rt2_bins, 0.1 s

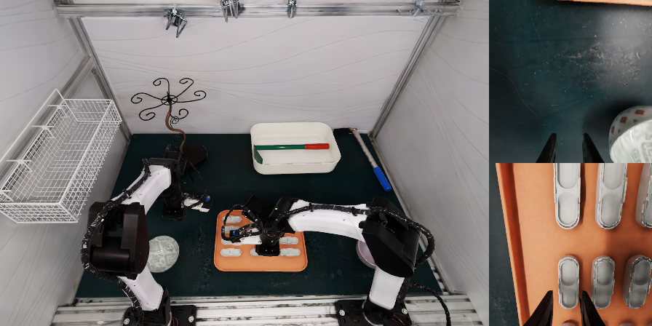R 188 7 46, 1 19 -98, 100 -3 1, 27. L 292 275 92, 0 0 -100, -100 0 0, 26. Camera -142 77 865, 65 -3 -76, -3 -100 1

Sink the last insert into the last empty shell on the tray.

0 129 125 132 128 128 128 183 128 128 128 128 128 128 181
